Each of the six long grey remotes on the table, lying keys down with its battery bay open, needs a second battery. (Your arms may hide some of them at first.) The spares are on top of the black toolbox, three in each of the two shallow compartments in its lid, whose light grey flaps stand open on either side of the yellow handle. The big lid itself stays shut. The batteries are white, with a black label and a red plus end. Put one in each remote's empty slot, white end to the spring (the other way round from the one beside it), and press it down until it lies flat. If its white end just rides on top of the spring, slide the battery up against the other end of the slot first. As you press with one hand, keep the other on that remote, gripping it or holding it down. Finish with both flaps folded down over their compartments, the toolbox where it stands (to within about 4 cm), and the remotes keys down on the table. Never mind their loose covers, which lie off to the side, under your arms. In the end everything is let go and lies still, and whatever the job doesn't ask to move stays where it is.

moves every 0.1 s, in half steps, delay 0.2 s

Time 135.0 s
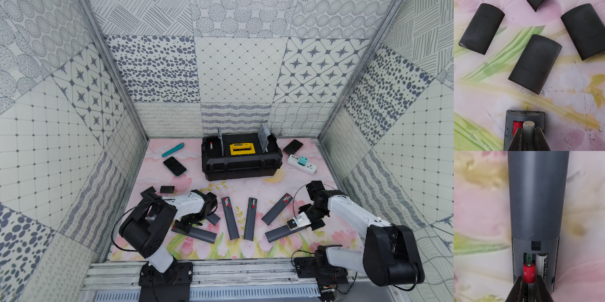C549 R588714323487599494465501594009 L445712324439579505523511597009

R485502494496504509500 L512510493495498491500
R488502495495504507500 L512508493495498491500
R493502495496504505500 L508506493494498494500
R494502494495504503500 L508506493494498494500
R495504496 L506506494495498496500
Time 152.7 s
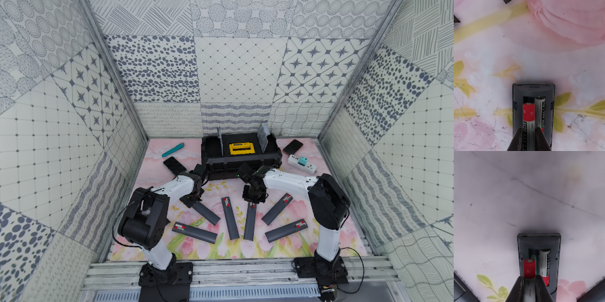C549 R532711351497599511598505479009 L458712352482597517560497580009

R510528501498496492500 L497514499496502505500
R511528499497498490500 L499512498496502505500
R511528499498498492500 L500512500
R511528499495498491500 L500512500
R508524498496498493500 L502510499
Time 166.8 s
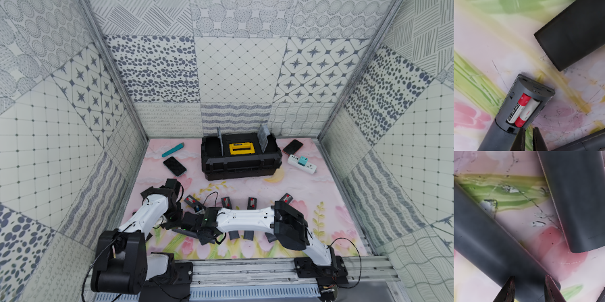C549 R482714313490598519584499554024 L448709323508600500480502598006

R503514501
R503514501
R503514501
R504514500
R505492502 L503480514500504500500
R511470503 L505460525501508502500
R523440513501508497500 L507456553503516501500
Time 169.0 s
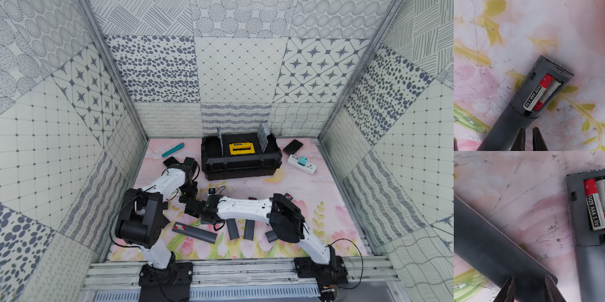C549 R486713333499593537600499507024 L461707350509599504511495599006

R494470510504506507500 L496516502
R494470510504504507500 L496516502
R496472509504504507500 L496516500
R498476508503502505500 L497512499
R498478505 L498508496
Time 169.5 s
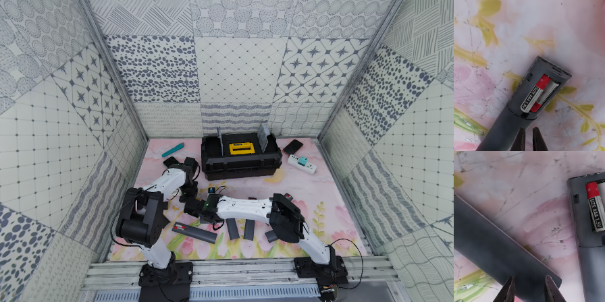C549 R486712333498593538600500505024 L461708351509600504511495599006

R497478504 L498504496
R496480502 L498502496
R498482501
R498486501
R500492500
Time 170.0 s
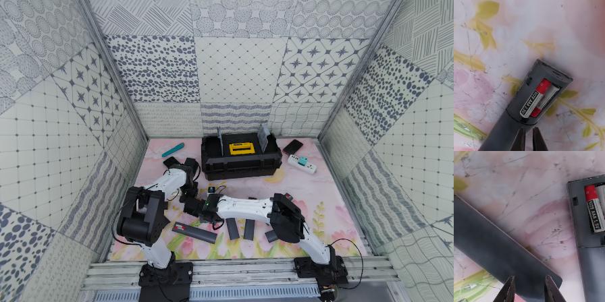C549 R485711334497592538600501505024 L461709351508600504512495599006

hold
R502504499
R502504499
R502504499
R502504499
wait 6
R503514501500500496500 L499506498
R504524500499500494500 L498514496496500502500
R504534500498500492500 L499520498495500503500
R504546500500500491500 L499524503495500503500
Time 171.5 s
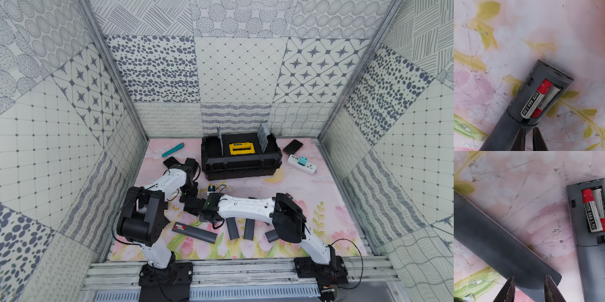C549 R485709334496592539600502505024 L461710350508600503512496599006

R504548498497500490500 L498522505
R505552497497500490500 L500522509498500501500
R504548498497500490500 L493516516503500505500
R503540496496500493500 L486518519506500511500
R501536497497500495500 L484516520507500512500
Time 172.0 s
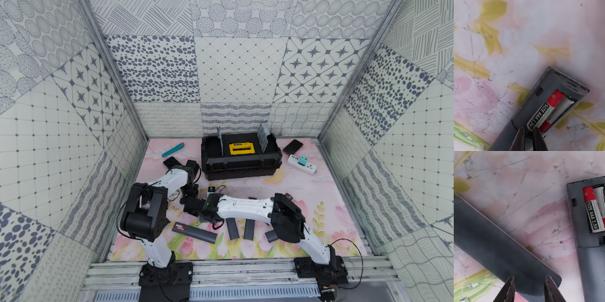C549 R485711334498592538600500505024 L460713349507600499512501599006

R501534497 L483518523505500513500
R501534497 L482534517505500513500
R501534497 L482546510506500511500
R501532497 L485556502505500509500
R501522497 L482570496505500509500
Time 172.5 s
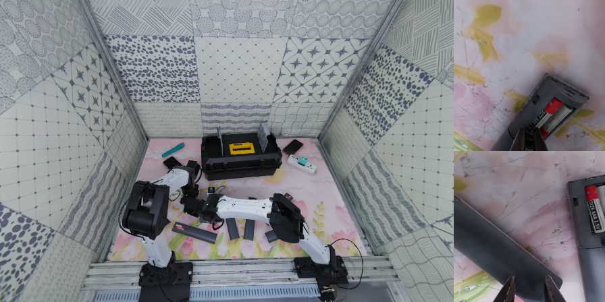C549 R485713334499592538600499505024 L460715350504600499512501599006

R501514497 L480570497502500508500
R502514499 L480568502500500509500
R501514497 L482538512500500509500
R501514497 L483518519499500510500
R501514497 L483506519499500510500
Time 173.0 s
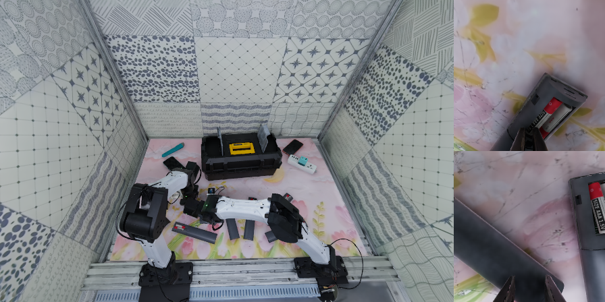C549 R485714334499593538600499505024 L460715350505600503513497599005

R501514497 L482510517499498510500
R501514497 L487500514500498509500
R501514497 L492490514502498508500
R501514497 L494484515505498509500
R501514497 L498478513507498508500
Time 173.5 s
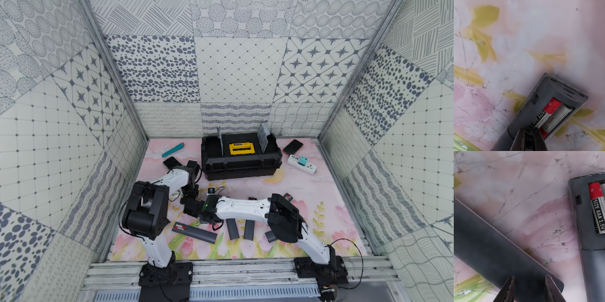C549 R485714334499593538600499505024 L460714350504600499513500599005

R501514497 L501474511505498504500
R502514499 L508468510
R502514499 L509464511505496502500
R501514497 L510464510507496501500
R501514497 L509464511507496501500
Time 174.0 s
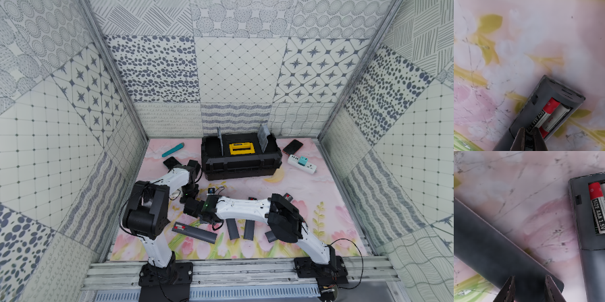C549 R485714334499592538600499505024 L459713350500600498514502599005

R501514497 L507468512507496501500
R501514497 L505470513509496500500
R501514497 L503472514509496500500
R501514497 L503474514509496500500
R501514497 L505474513509496500500
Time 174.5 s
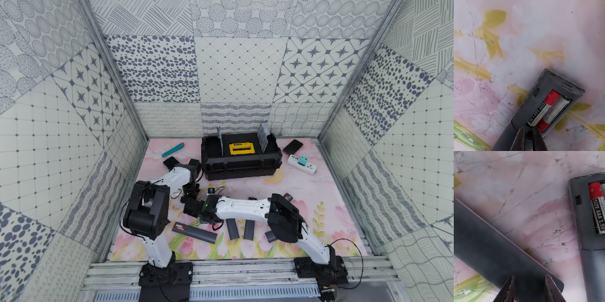C549 R485714334499592538600499505024 L460712350500600497514503599005

R501514497 L505476513509496500500
R501514497 L503484510506498499500
R501514497 L500492504
R501514497
R501514497
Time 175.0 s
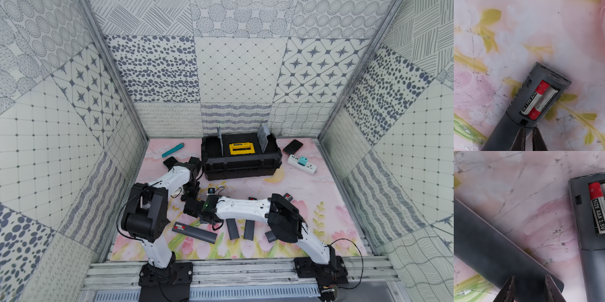C549 R485714334499592538600499505024 L460709351500600501512499599005

R501514497
R501514497
R500490500
R500466504
R517436493496510500500
R536408478492518502500
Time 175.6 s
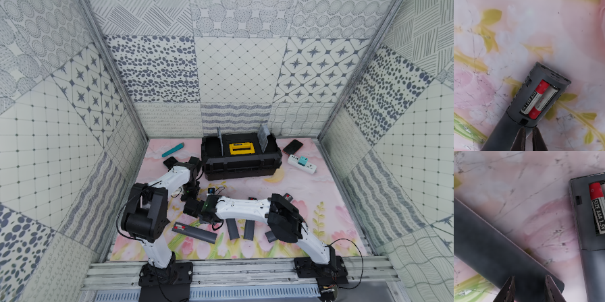C549 R485714334499593538600499505024 L460708351500600501512499599005

R578410455486540508500 L524478498499508498500
R608410436481560515500 L548456496499514498500
R622432428480570518500 L588448490500526496500
R614460430480574518500 L613456481497532495500
R580490447484560516500 L625478470494536494500
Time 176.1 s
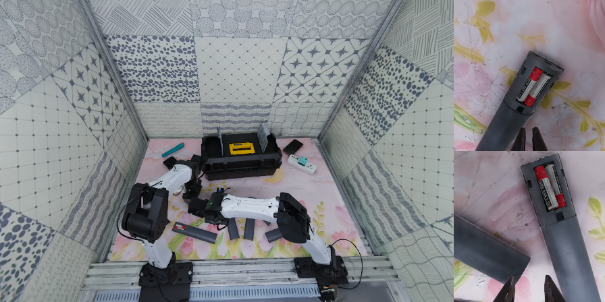C549 R499706327507595530598499483024 L467703353501600503519497598005

R554508461487546514500 L628494471492534493500
R521506477494530515500 L620520473491532496500
R506500485497520515500 L610540476489528497500
R498488492499512514500 L584550479489524497500
R499484494501510513500 L565550489493520495500
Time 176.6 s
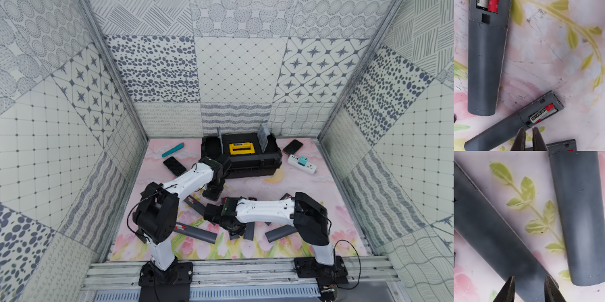C549 R511712320512597521591498458024 L493699349505600503544495590005

R499478494500506512500 L545546495495516496500
R502474495500504509500 L537544500497516495500
R501468497500504509500 L531540499497514495500
R503468496499502507500 L524538498498514496500
R503466496499502507500 L518532495496510497500
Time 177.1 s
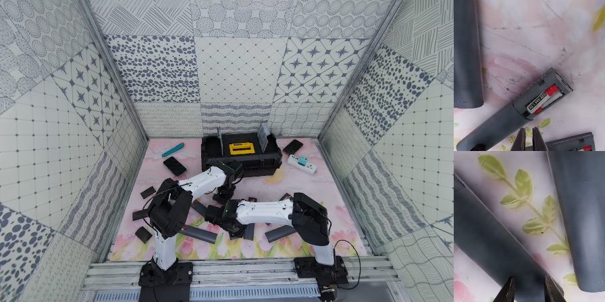C549 R511714320510597521589500455024 L501705348507600501552496585005

R502466495499502507500 L512528493495508498500
R504470495 L509528491493506499500
R507480496 L506528490494506501500
R510494497 L506526490494506501500
R507504496 L506526490494506501500
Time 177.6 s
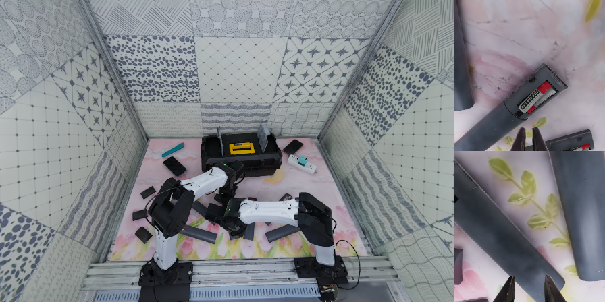C549 R510709319506598521589505454024 L502706348508600502553494584005

R505506497 L504522491496504500500
R502504499 L502516492
L499508494
hold
hold
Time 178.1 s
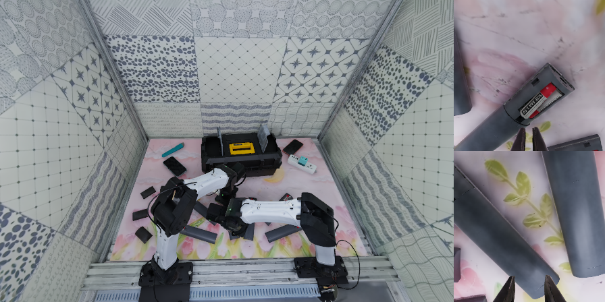C549 R511709319507598520589503454024 L503709347508600500555496583005

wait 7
R500512500500500496500 L498504501499500503500
R500524500 L496508502
R500534500498500492500 L496516502498500505500
R499536503499500494500 L496524502497500506500
R496530502 L496530502495500507500
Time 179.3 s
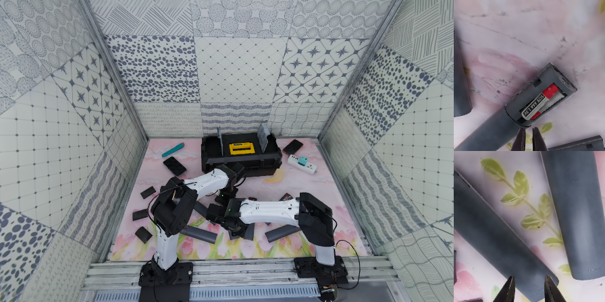C549 R512712319509598520589501454024 L503709347508600499555496583005

R494520501499500498500 L497530504497500506500
R494516501 L496522514504500507500
R494516501 L495516523508500507500
R494516501 L496518525509500509500
R494516501 L494520526509500509500
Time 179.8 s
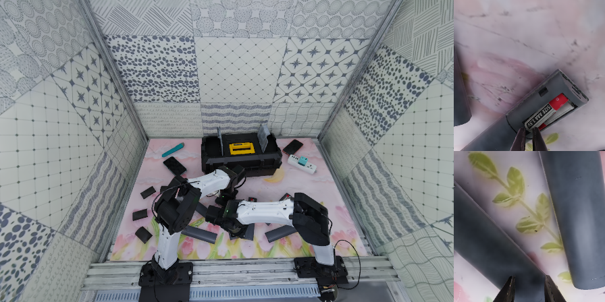C549 R512714319511597519589499454024 L503713347505600497556500583005

R494516501 L489540522509500509500
R494516501 L486560517508500507500
R496516500 L481576511508500507500
R496516500 L481584506506498506500
R496516500 L478584505503500510500
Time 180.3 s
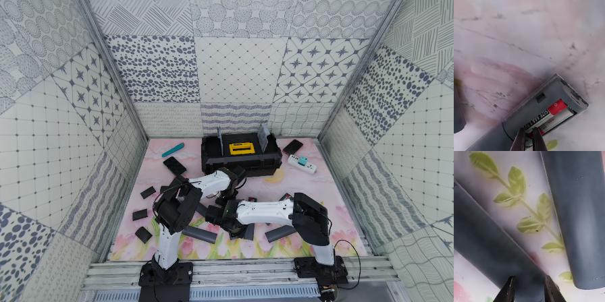C549 R512714319511597519589499454024 L503715347505600500556497583005

R496514502 L478586505500500512500
R496514502 L484556513498500513500
R496514500 L487534518498500513500
R496516500 L490518524498500513500
R496516500 L492518523501498511500
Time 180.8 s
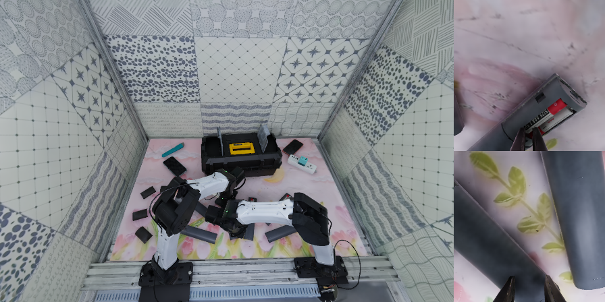C549 R512714319511597519589499454024 L503715347506600500556497583005

R496514500 L494504519503498510500
R496514500 L497494515506498506500
R496514500 L500486516506498506500
R496516500 L500480512506496506500
R496516500 L503476510505498504500
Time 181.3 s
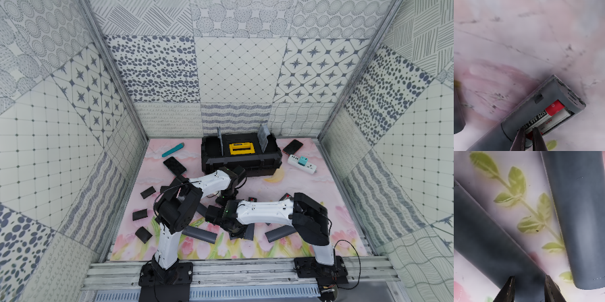C549 R512714319511597519589499454024 L502714348503600499557499582005

R496514500 L502476504
R496514500 L501474502
R496516500 L500470504504496503500
R496516502 L503466505504494503500
R496516502 L501470506505494502500
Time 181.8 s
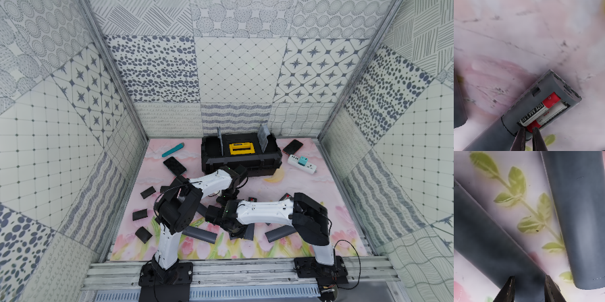C549 R512714319511597519589499454024 L503712347502600499558500582005

R496514500 L499474507504496500500
R496514500 L498478508504496500500
R496516500 L498478508504496500500
R496516500 L499478510504496500500
R496516500 L499478510504496500500
R496516500 L499480510506496499500
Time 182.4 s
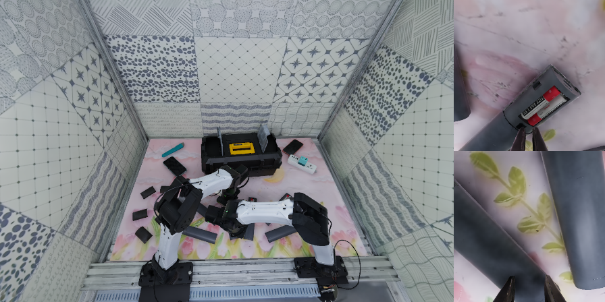C549 R512714319511597519589499454024 L503711347501600499557500582005

R496514500 L498484508504496500500
R496514500 L498488505
R496516502 L499492503
R496516500
R496514500
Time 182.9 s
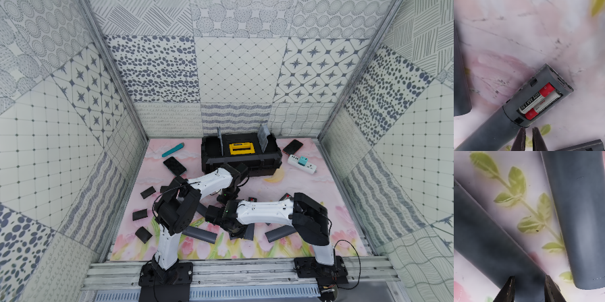C549 R512714319511597519589499454024 L503709348501600501556499583005

R496516500
R496516500
R496490502
R497466504
R515436503500500500483
R534410504499500503483
R581408506498502505492
R617410509498504508500
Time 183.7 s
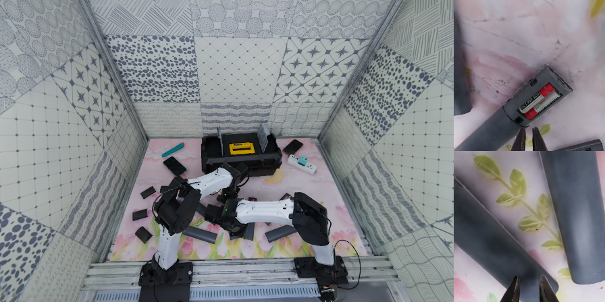C549 R513711319513597518588497454005 L503709348501600501556499583005

R645428507497502506500
R647444506495500507500
R642462504495498507500
R639470503496496509500
R639486503496496509500
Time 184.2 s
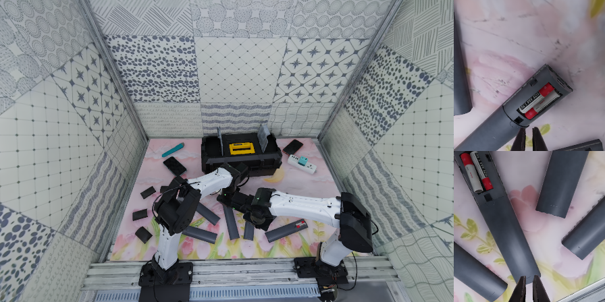C549 R540698322510598516585500447005 L503709348501600501556499583005

R639496503496494509500
R636510503496492509500 L521478488504514500500
R632520503496488509500 L541454475509528500500
R618526503496486509500 L575444454516550500529
R604528507499482510500 L596446438519568501529
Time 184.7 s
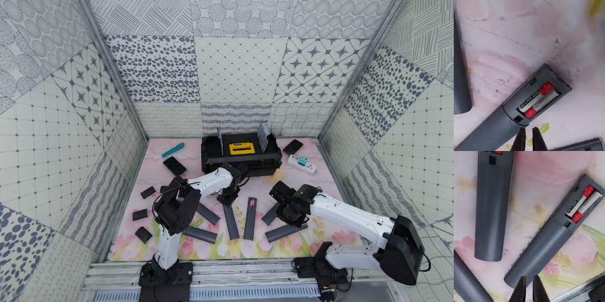C549 R571699323507599511580501440005 L506706347501600502558497581005

R573528508500480509500 L603464430522576506516
R550530511503478510500 L601478431524580510500
R524528514508476510500 L601492435526580513500
R514526517509480509500 L606504439527580515500
R508518518509484509500 L608528443528580519500
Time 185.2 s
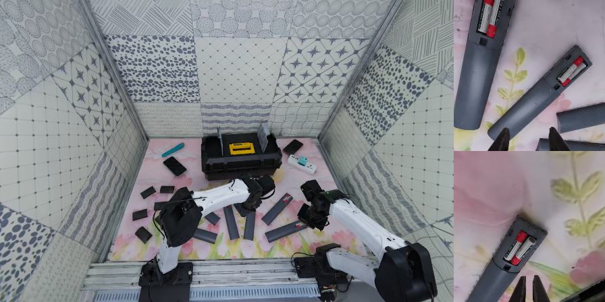C549 R590707321503600505580500440005 L531694330509598517591485540034

R504514520510488506500 L605552442530580525500
R501506518509492504500 L597566449530574525500
R496502514509492504500 L594564455528568521500
R494498515509494504500 L572560474524550514500
R495496512506496503500 L552558487520536512500
